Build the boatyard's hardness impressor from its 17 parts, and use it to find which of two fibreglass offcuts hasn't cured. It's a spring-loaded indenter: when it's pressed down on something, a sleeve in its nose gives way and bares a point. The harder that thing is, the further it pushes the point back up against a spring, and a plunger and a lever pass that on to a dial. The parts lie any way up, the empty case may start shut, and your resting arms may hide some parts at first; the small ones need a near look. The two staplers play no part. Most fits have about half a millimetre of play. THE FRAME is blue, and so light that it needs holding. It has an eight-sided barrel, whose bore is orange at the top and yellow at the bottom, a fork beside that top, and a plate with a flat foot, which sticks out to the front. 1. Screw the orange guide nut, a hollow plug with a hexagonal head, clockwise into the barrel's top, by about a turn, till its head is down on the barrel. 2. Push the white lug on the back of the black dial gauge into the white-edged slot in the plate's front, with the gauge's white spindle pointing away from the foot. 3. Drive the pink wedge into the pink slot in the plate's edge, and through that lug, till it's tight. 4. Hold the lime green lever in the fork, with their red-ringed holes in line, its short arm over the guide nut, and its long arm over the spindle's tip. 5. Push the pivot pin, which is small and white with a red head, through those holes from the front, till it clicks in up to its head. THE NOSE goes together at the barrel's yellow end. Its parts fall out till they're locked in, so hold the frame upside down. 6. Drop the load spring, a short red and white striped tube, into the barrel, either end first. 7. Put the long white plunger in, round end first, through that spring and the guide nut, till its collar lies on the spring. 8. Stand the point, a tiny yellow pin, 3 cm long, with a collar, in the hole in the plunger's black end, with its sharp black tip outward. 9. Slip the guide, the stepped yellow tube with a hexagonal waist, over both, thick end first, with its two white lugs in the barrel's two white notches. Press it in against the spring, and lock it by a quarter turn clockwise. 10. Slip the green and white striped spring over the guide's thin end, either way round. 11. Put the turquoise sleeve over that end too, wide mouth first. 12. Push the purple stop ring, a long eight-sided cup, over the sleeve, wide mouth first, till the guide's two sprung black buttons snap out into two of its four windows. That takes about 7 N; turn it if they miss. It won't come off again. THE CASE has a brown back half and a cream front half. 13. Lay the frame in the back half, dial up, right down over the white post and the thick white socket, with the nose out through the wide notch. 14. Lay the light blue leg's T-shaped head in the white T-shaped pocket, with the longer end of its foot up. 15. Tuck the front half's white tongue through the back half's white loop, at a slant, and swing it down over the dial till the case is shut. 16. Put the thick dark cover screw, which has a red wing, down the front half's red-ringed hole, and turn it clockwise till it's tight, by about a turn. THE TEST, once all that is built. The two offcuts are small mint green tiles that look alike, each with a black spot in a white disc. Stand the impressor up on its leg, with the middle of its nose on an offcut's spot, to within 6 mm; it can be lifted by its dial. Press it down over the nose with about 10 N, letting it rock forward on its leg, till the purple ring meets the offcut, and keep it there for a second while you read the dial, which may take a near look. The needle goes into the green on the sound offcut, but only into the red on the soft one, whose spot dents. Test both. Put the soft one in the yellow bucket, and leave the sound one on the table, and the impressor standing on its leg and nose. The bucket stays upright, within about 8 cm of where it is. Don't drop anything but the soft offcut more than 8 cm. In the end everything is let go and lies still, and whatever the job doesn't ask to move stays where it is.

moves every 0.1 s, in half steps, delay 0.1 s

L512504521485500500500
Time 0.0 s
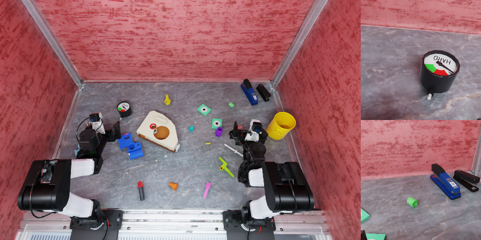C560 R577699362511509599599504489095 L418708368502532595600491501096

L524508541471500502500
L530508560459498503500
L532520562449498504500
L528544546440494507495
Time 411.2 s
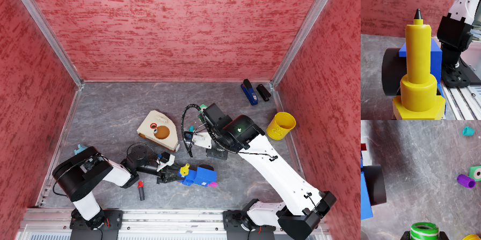C560 R532675322492595529517473595021 L508704306598510482484484403036

R512488497507496494490
R511488495505496496490
R509488495
R509488495
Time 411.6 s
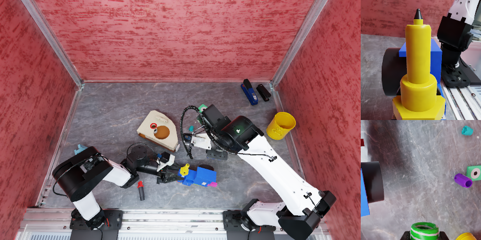C560 R532675322494595530514471595021 L508704306598510482484484403036

R509490495
R505492496
R501494498
hold
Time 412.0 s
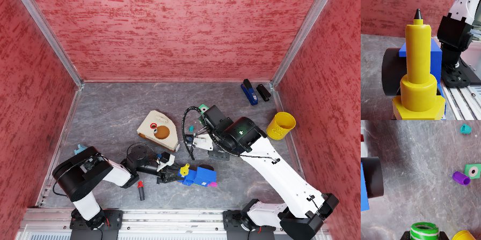C560 R534674322494595532513469594021 L508704306598510482484484403036

hold
R499496502
R499496502
R499496502
R499498502
hold
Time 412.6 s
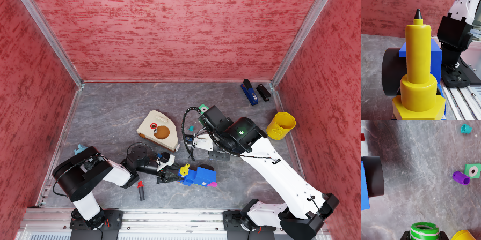C560 R534674321494595532513469594021 L508704306598510482484484403036

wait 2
R494504500504488493490
R489506497508476483490
R484510494512466476490
R482512497513462471490
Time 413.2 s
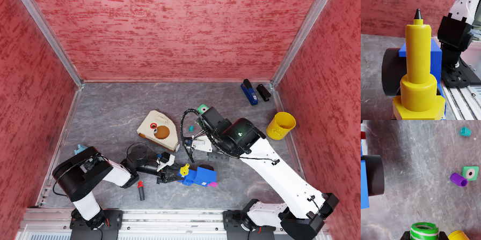C560 R532673321495594533505467594021 L508704306598510482484484403036

R485516498513462467490
R487520499515462465490
R488522501515462465490
R488522501517462464490
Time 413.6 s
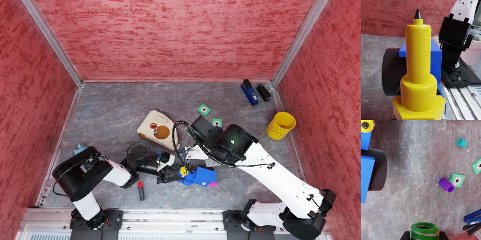C560 R529673318499592540481461590021 L508704306598510482484484403036

R486518502517462464490
R484516501517462464490
R484516501519462463490
R484516501518464462490
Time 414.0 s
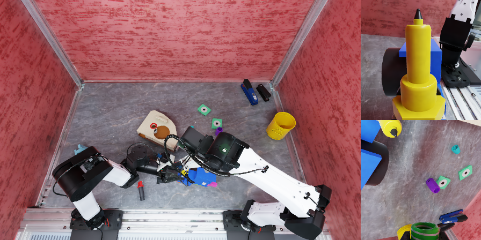C560 R526674317503588548457458580021 L508704306598510482484484403036

R484514501520464461490
R484512501521464463490
R485512498521462463490
R484510496523462462490
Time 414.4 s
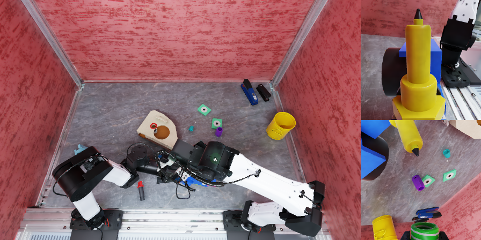C560 R522674315505582557436459565021 L508704306598510482484484403036

R482506495523464462490
R480504495524464462490
R480504495524464462490
R481504493526464461490
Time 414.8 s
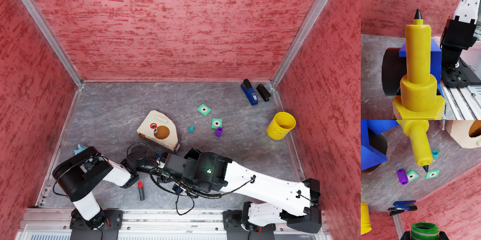C560 R518673313503575566419464546021 L508704306598510482484484403036

R481504491528464461490
R478502490528464461490
R482514497522476469490
R490524501516486477490
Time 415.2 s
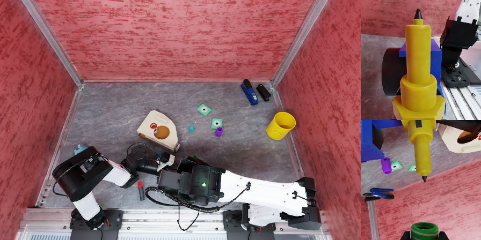C560 R514672309500568574407472525021 L508704306598510482484484403036

R495532505512494482490
R497528503511496487490
R495526504507498490490
R497526503507498490490
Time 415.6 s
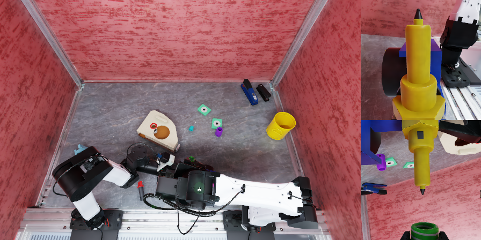C560 R513675309499565576405475520021 L508704306598510482484484403036

R497530503505500490490
R496532501505500490490
R498526501506500492490
R501520502506500492490
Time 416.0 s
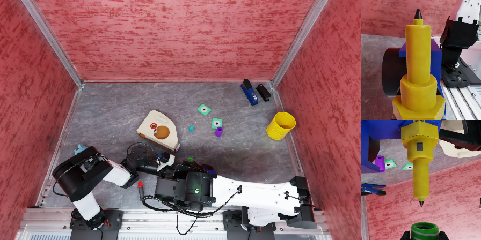C560 R512677309499564577405476520021 L508704306598510482484484403036

R503516503506500492490
R504514505506502492490
R505514505504502493490
R505512503504502493490
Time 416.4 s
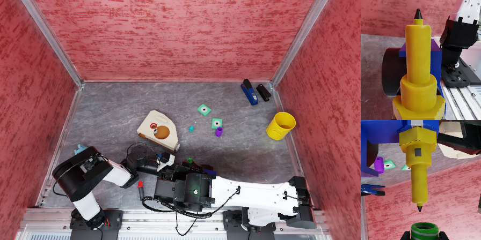C560 R511678309499564577405476519021 L508704306598510482484484403036

R505512503504500493490
R502506501
hold
hold
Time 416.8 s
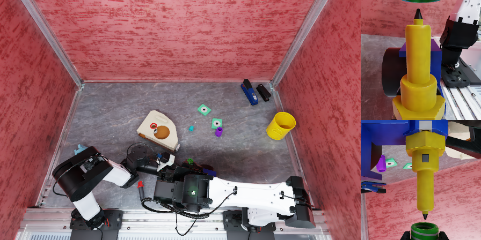C560 R512680309501563578404479519021 L508704306598510482484484403036

hold
hold
R501506502
R499512504
R499516504498500499490
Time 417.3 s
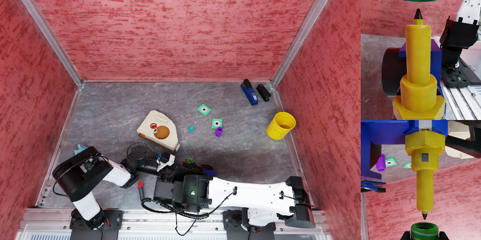C560 R512680309502562578404479519021 L508704306598510482484484403036

R497518505
R497512505
R497510503
R499506502
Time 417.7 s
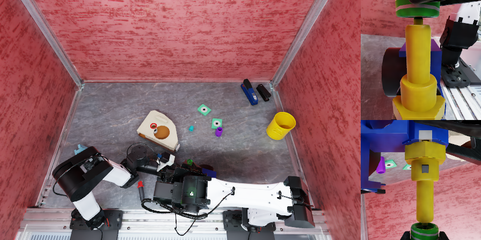C560 R511682309501562578404479519021 L508704306598510482484484403036

R501504502
R501504502
R503504503
R502504501
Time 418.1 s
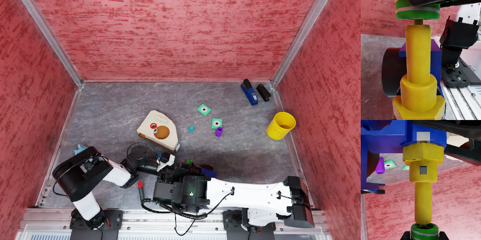C560 R511682309501562578404478518021 L508704306598510482484484403036

R502504501
hold
hold
hold
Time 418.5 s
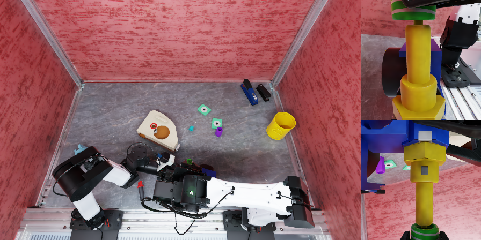C560 R511682310502562578404479519021 L508704306598510482484484403036

hold
hold
hold
hold
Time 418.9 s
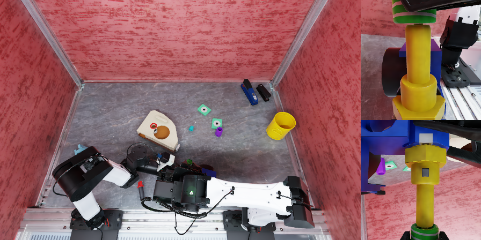C560 R511683310502563578404479519021 L508704306598510482484484403036

R499500496
R496502495
R497504497498500501490
R499506498
R499508498
R497508497498502499490
R495508495
R494510493
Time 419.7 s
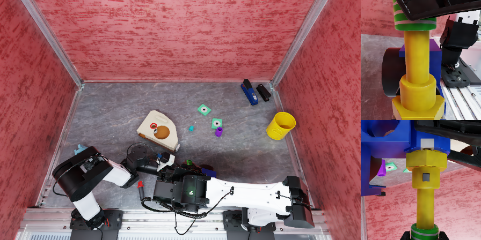C560 R511684309502564577404480519021 L508704306598510482484484403036

R496506495
R496500495
R499498496
R499498496
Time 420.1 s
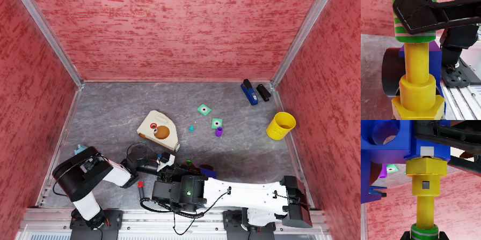C560 R511685309503564577404480520021 L508704306598510482484484403036

hold
hold
hold
hold
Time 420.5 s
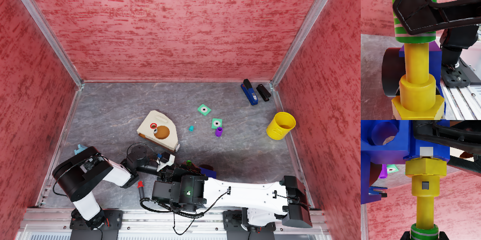C560 R511685309503564577404480520021 L508704306598510482484484403036

hold
hold
hold
hold
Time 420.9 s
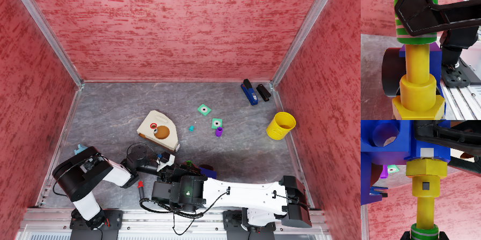C560 R511685309503564577404480520021 L508704306598510482484484403036

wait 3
R500502500
R500506500
R498510499
R498514499
R497518497
R495524497502502499490
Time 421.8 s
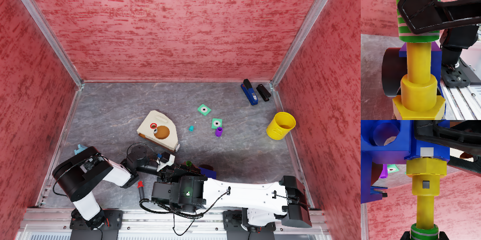C560 R511685309503564577404480520021 L508704306598510482484484403036

R495528497
R496530499
R496528499
R496524499503500503490
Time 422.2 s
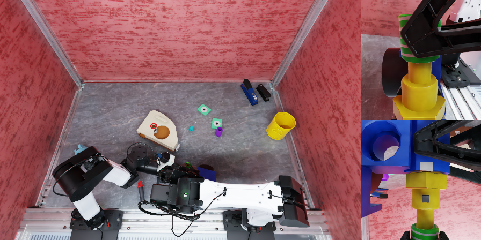C560 R510687308504564576404481521021 L508704306598510482483484403036

R498520501
R498516501
R499510502
R501508502
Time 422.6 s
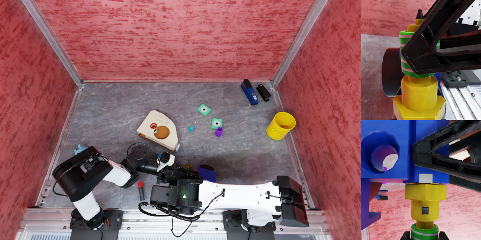C560 R510689308503564577404480521021 L508704306598510482483484403036

R501508502
R501508502
R501506502
hold
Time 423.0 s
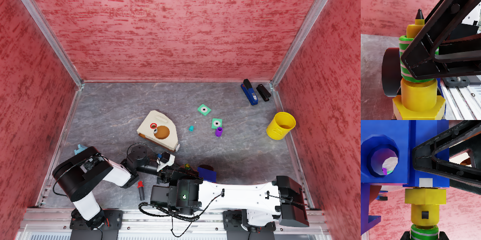C560 R510690308503564577404480521021 L508704306598510482483484403036

hold
hold
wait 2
R500500500500500500514
R500500500500500500514
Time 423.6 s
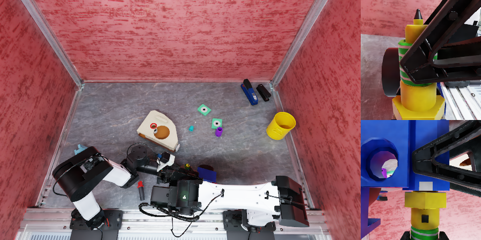C560 R509690308503564577404480520021 L508704306598510482483484403036

R501490487499500498512
R502478477
R501454460499504502500
R499436452498510509500
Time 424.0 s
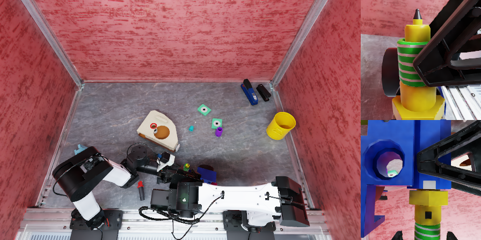C560 R510689306502564577404480519034 L508704306598510482483484403036

R504444476499518519500 L487496527498488499490
R513464502498526523500 L472490554495478497490
R518484518497526520500 L469488559495474497490
R512480526498528528500 L462482569495470495490
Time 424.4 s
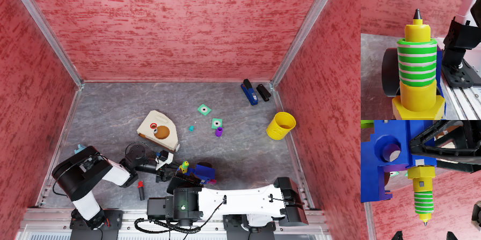C560 R508682301501564577408471525034 L506704310599509487489482402036

R506474527497530534500 L462476569493468491490
R502474522497524534500 L468474555495476491490
R498470523498524538500 L465470560497472490490
R499470525498526542500 L462470563497472490490
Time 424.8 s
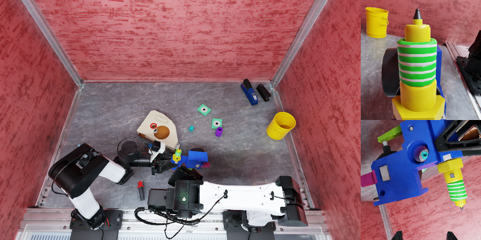C560 R510681305504564577415462536034 L500703320600507502504479402036

R496474522496524538500 L466474555497474490490
R495472524495528541500 L477478536500482492490
R491472527494530545500 L492482515501492496490
R493476533491536548500 L497488503
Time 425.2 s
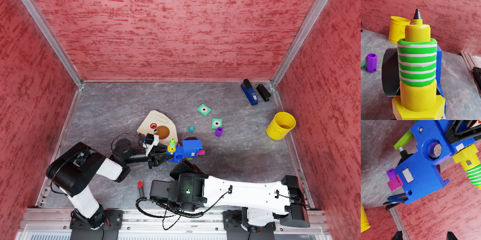C560 R511678309505564577426451546034 L495700328599505514514477404036

R491480536489540549500 L498490501
R490482536487540548500 L498490501
R487488535486542546500 L498490501
R487496535483542542500 L498490501
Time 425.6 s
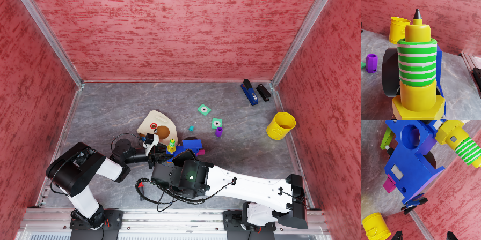C560 R512675316508567574447440560034 L495700328599504514514477404036

R485504535482542540500 L498492501
R488504537482542540500 L498496501
R488502537484542540500
R490502538484544540500
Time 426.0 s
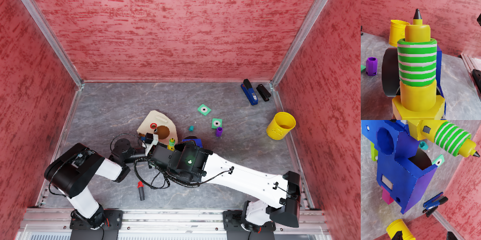C560 R513675322512572568472437572034 L495699328599503514514477404036

R490502538484544540500
R491502536486542537500
R492502531487536535500
R491500526488530530500
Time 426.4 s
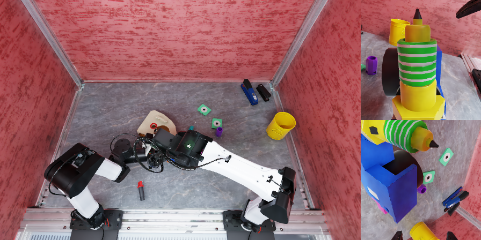C560 R513675329514577562499438578034 L495699328599504514514477404036

R490500515490520524500
R487500514493518521500
R489500513493516521500
R491500519493518521500
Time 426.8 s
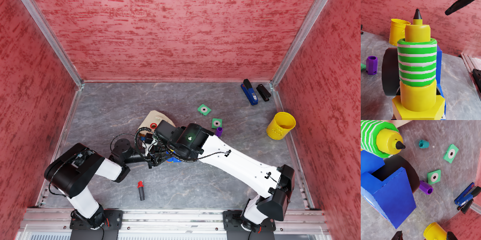C560 R514676331514580558513440579034 L495699328599504514514477404036

R491498521494520523500
R490498522494520523500
R488498516495514518500
R486498510496508514500
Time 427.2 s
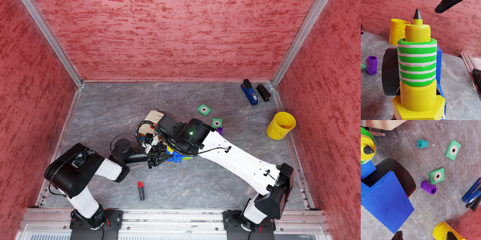C560 R515676334515582556523442578034 L495699328599504514514477404036

R485498506497504511500
R485496506497502511500
R485496506497502511500
R485496506496502509500
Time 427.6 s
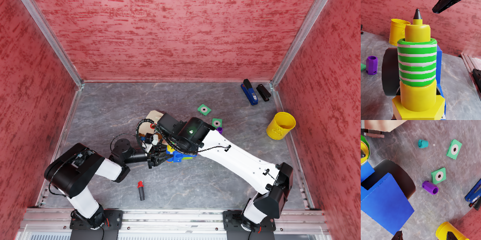C560 R514676334514582555526443578034 L495699328599504514514477404036

R489496505498502509500
R493500504
hold
hold
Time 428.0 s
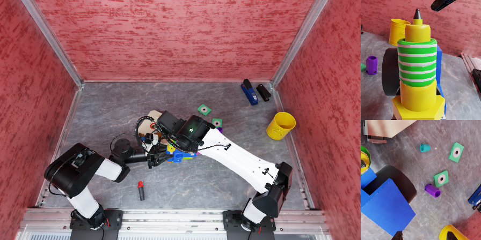C560 R513676335512584554528445579034 L495699328599504514514477404036

hold
hold
hold
hold
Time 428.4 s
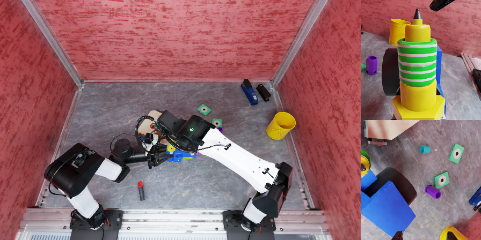C560 R513676335511584554529446579034 L495699328599504514514477404036

hold
R504500513498512509500
R505502526497526518500
R504502536497536526500
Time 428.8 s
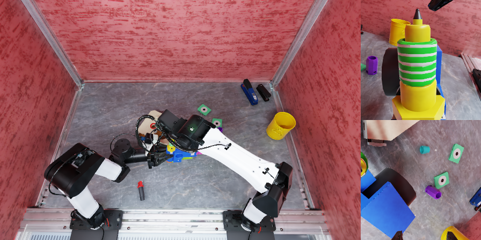C560 R513676336511584553532446578034 L495699328599504514514477404036

R496502538497540532500
R491502536498540536500
R489500534498540538500
R487498535501540539500
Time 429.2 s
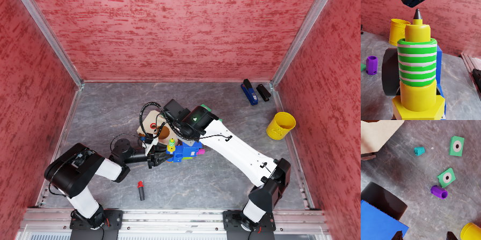C560 R515676342510586550555454570034 L495699328599504514514477404036

R486498537501540539500
R486498539501540539500
R487496541499540540500
R487496541499540540500
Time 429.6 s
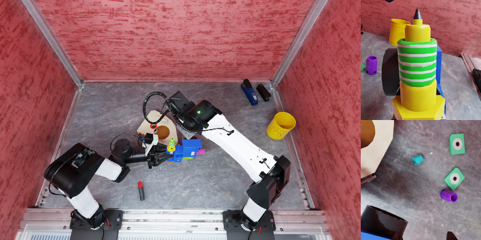C560 R515677348505588548575465556034 L495699328599504514514477404036

R487494541501540541500
R489494543501540541500
R490492545501540541500
R491492548499540540500
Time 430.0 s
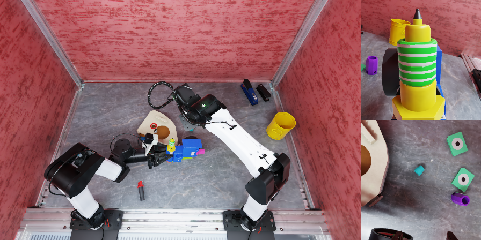C560 R516677354499588547590480538034 L495699328599504514514477404036

R491492548499540540500
R490502551496540538500
R490512551491540536500
R486536554483540528500
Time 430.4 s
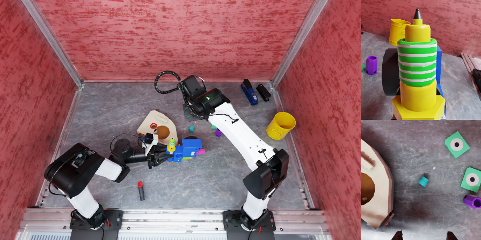C560 R517677362494589546598497517034 L495699328599504514514477404036

R484556554475538522500
R487548533479526514500
R493558519473524508500
R495560512470524504500
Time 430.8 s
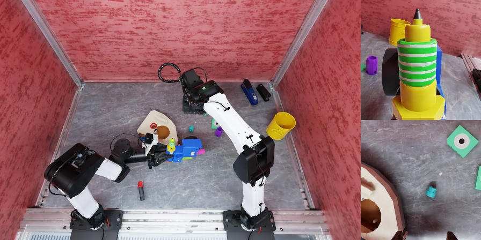C560 R516685371493592538600508498034 L495699328599504514514477404036

R496552514474520503500
R503570510471522500500
R509582502466524499500
R504566501471522500500
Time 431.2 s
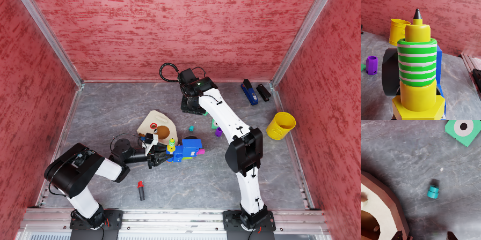C560 R515695374496596527599509486034 L495699328599504514514477404036

R506572500468524499500
R509572495468524499500
R509566495470522498500
R511564488474518497500
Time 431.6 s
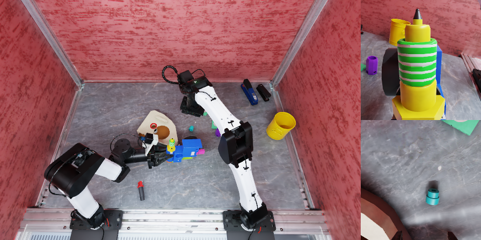C560 R516706377498599515596506473034 L495699328599504514514477404036

R509552487480512497500
R506542484485508498500
R504538486487506498500
R504542486486506496500
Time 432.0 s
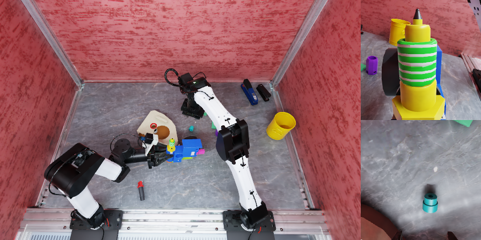C560 R517712377498600509594504466034 L495699328599504514514477404036

R507542488486504496500
R507540490489504497500
R506536492489502497500
R506534492491502496500
